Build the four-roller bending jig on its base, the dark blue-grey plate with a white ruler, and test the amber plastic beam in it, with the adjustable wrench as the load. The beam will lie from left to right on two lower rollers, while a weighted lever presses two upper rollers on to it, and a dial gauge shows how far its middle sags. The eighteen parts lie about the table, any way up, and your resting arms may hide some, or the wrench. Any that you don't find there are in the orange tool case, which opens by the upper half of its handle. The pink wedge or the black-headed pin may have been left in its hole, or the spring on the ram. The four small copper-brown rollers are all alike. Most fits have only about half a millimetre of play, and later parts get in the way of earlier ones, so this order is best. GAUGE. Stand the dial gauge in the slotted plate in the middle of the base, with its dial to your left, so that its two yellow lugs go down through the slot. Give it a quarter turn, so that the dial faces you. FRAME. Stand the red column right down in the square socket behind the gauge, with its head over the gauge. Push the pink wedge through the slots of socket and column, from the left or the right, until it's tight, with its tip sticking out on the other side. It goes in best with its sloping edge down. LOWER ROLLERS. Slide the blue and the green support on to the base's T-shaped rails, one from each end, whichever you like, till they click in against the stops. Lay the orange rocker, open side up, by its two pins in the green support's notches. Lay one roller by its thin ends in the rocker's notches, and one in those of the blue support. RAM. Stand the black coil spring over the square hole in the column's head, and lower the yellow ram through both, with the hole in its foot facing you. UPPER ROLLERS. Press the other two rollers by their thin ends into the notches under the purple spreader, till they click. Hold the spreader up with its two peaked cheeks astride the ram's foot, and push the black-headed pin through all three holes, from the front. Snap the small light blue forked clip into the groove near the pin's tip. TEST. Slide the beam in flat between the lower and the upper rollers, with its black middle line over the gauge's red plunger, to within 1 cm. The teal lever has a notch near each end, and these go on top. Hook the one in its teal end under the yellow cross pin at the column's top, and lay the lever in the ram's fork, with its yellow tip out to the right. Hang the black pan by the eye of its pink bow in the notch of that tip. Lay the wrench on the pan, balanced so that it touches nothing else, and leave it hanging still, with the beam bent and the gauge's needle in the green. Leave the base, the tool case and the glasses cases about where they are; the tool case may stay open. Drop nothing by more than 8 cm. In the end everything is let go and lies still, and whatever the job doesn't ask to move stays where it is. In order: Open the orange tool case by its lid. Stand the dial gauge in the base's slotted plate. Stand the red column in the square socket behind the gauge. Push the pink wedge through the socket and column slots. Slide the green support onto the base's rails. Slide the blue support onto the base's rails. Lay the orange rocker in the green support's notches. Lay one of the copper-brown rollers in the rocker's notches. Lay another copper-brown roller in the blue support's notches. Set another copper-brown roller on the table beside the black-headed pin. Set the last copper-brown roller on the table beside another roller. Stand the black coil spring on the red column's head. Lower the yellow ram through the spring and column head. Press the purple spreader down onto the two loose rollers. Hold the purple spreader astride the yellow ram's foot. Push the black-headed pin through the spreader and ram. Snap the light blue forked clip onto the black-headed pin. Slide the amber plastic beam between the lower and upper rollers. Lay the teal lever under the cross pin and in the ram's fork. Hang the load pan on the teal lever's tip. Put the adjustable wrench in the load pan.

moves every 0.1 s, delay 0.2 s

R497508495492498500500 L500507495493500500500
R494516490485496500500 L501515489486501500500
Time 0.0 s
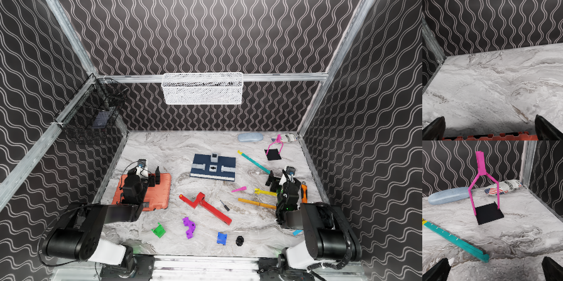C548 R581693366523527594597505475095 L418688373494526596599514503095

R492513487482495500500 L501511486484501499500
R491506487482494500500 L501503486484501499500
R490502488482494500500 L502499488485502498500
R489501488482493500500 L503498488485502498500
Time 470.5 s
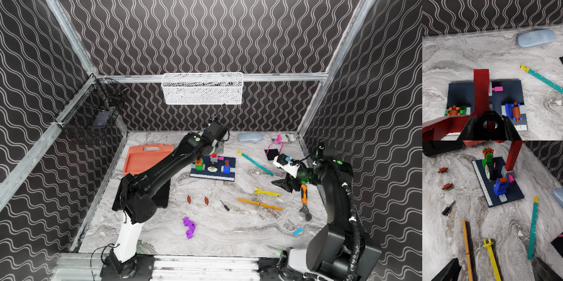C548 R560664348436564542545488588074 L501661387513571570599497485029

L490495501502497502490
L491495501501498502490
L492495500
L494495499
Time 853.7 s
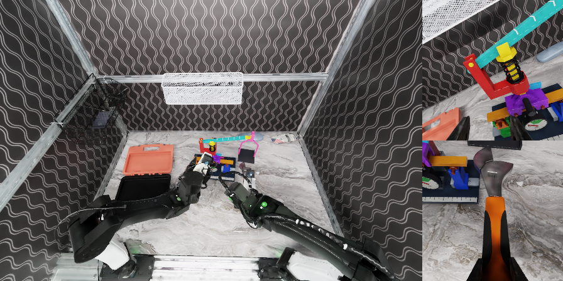C548 R533681337508572569599499489026 L488664368517515598590538479044

L549491510500515485500
L549492510500515485500
L549492510500515485500
L544493509500514486500
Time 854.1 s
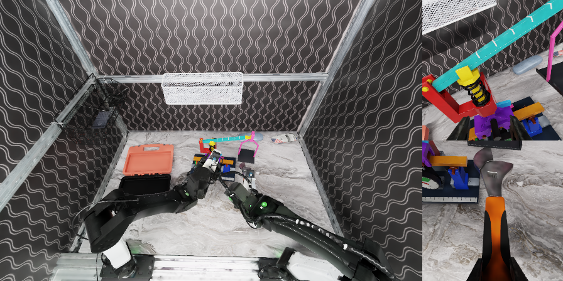C548 R533681337508572569599499489026 L502664371532514594590527466044

L540494508500513487500
L535494507500511488500
L532493506501510489500
L524493505501507492500
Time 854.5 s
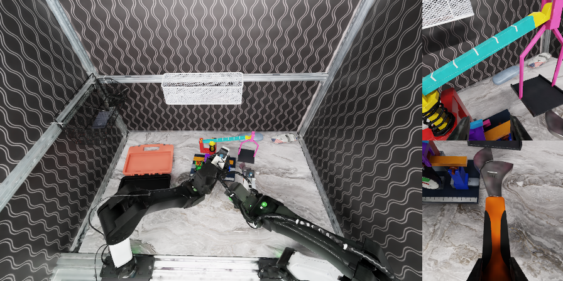C548 R533681337508572569599499489026 L514664373544512589587517454044

L520493505501506493500
L518493505501505493500
L517494505501504494500
L515496505501504495500
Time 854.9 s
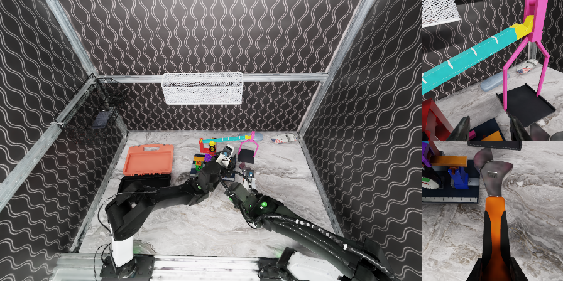C548 R533681337508572569599499489026 L520663374550510586585512449044

L514497505501503495500
L513497506501503495500
L513497507501502495500
L510496505501502496500
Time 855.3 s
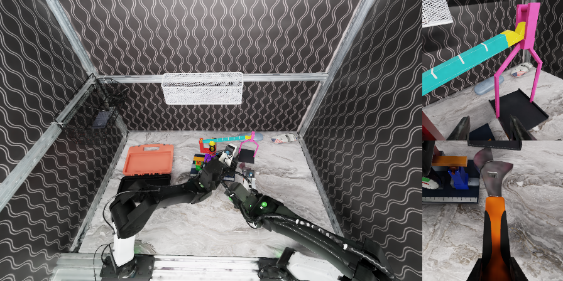C548 R533681337508572569599499489026 L523663375553509584584509446044

L507496504502501496500
L504496503502501497500
L504496503502500497500
L503497504
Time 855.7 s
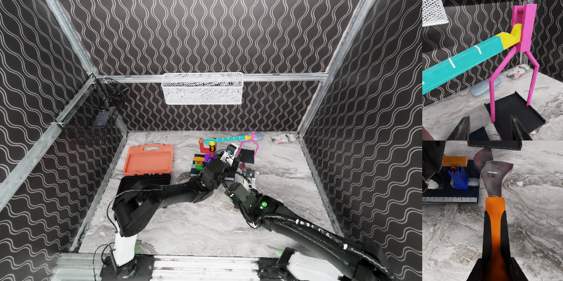C548 R533681337508572569599499489026 L525663376555508583583508445044

L503498504
L502498503
L501497502
L500496501
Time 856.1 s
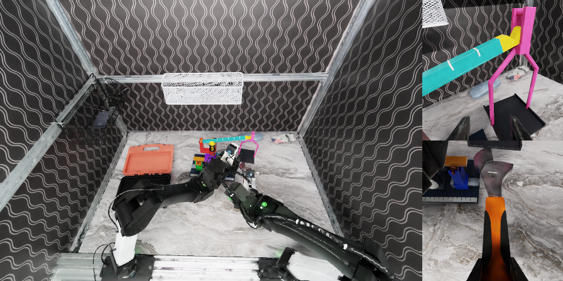C548 R533681337508572569599499489026 L526663376555507583583507445044

L500497501
hold
hold
hold
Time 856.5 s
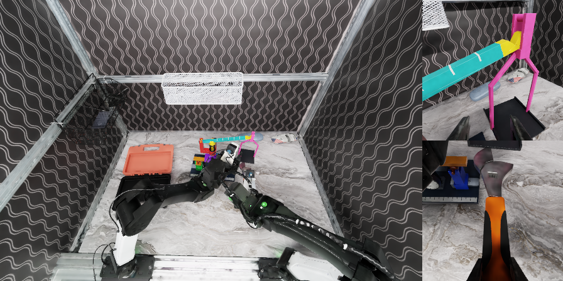C548 R533681337508572569599499489026 L526662377555505584583506445044

hold
L502503502499499501500
L503504503499497501500
L504504506499495502500
L504506507498494502500
L504507508498493503500
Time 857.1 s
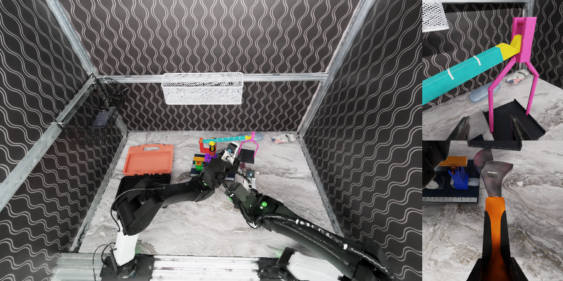C548 R533681337508572569599499489026 L527661378554504584584506446044

L504509508498492503500
L504510507498493503495
L504510505497493503495
L504510504497494503493
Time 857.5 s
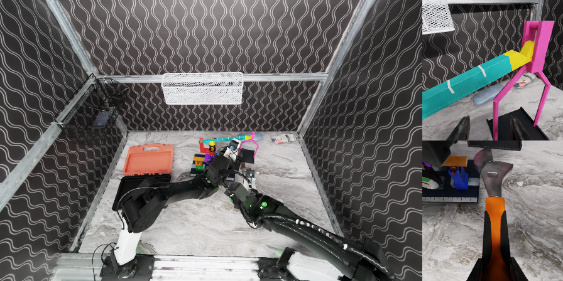C548 R533681337508572569599499489026 L528661382548504588587506452042

L504508503497494503500
L504509503498494503495
L505510503498494503500
L505511503498494504494
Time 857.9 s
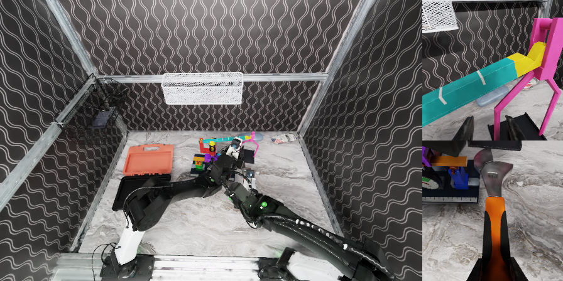C548 R533681337508572569599499489026 L529661384543504590590505457033

L505510503497495504500
L504509502497495503495
L504507501498496503500
L503508499498497503500
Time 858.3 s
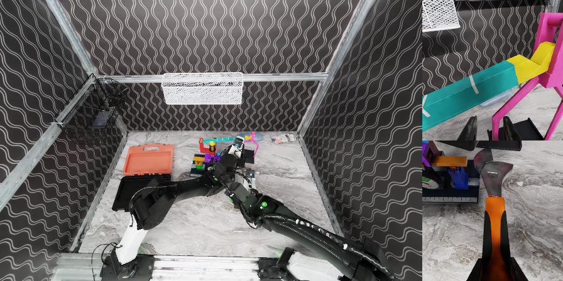C548 R533681337508572569599499489026 L531662386540504592592506460028

L503510497498498503500
L502509496498499503500
L502509496498499503500
L502507496498499503500
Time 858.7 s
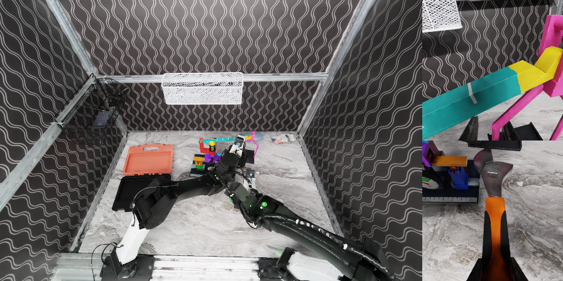C548 R533681337508572569599499489026 L531662387538504592592505462026

L502507496498499503500
L502506497498500503500
L502505498
L500503500
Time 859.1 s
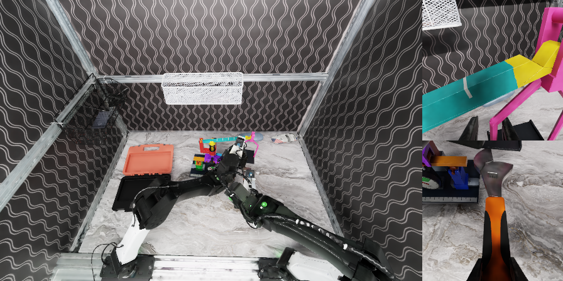C548 R533681337508572569599499489026 L532663386537506593592507462026

hold
hold
hold
hold
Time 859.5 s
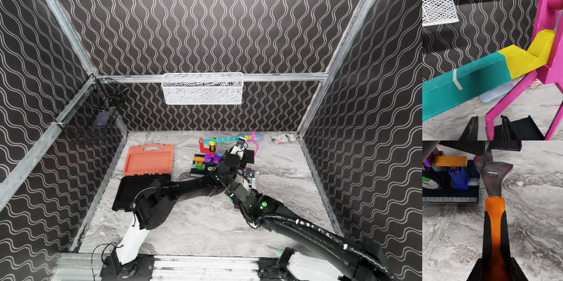C548 R533681337508572569599499489026 L532664386537508592592508462026

hold
L500499500501500499486
L500499500501500499486
L500499500501500499492
hold
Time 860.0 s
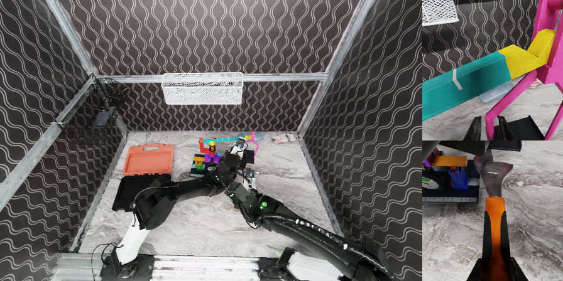C548 R533681337508572569599499489026 L532664386537508592592508462013

hold
hold
hold
hold
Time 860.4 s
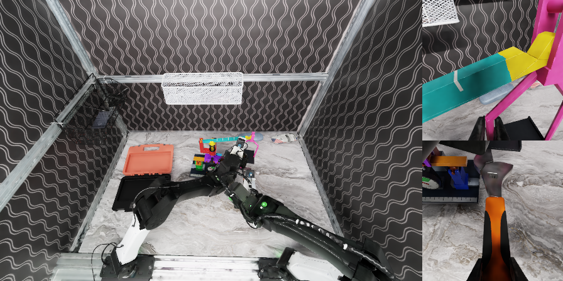C548 R533681337508572569599499489026 L532664386537507593592507462012

hold
L499502500
L499503500
L500503500499500501494
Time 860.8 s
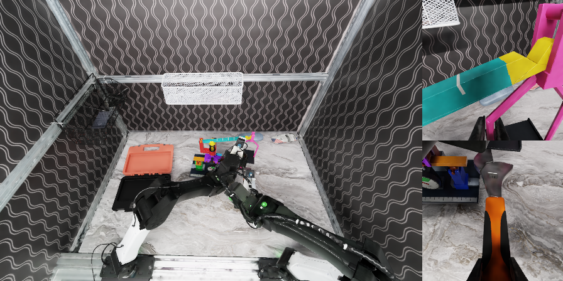C548 R533681337508572569599499489026 L532663386537506593592507462012

L500503500499500501494
L500503500
L499503500
L500503500
L500502500
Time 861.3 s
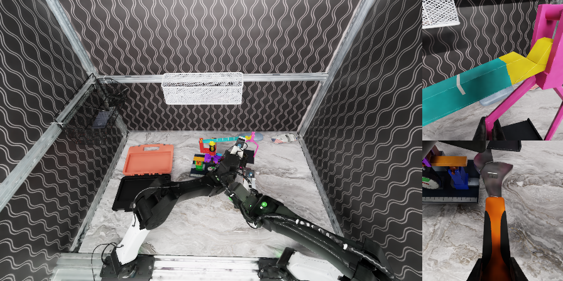C548 R533681337508572569599499489026 L532663386537506593592507462006

L500502500499500501490
L500502500
L500502500
L500502500
hold
